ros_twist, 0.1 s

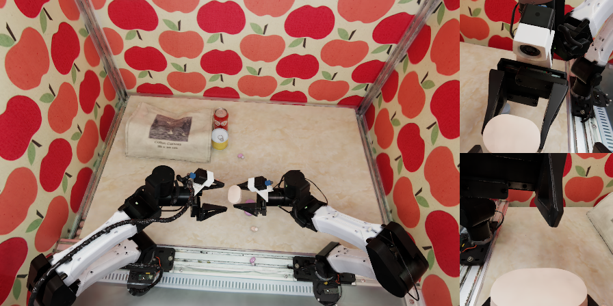R 163 0 185, 3 99 -16, 100 -2 2, 59. L 135 52 239, 14 -97 -20, -98 -17 14, 76. Camera -182 24 974, 54 1 -84, 6 -100 2

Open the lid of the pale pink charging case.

right_twist: {linear: {x: -0.031, y: 0.007, z: 0.125}, angular: {x: 0.60, y: -0.05, z: 0.13}}
right_gripper: {position: 0.044}
left_twist: {linear: {x: 0.001, y: 0.002, z: 0.009}, angular: {x: 0.00, y: 0.00, z: 0.00}}
left_gripper: {position: 0.078}
